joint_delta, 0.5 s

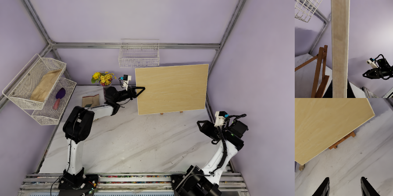R joints -48 57 49 -52 -50 -8, 245 -376 212, 77 29 -57, -14 -80 -59, 49. L joints -25 124 80 61 49 -47, 455 -43 280, 25 -95 20, -83 -10 54, 8. Camera -120 -61 902, 63 -1 -78, -1 -100 1

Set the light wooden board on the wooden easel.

R499500500500500500501 L493591616475494582492
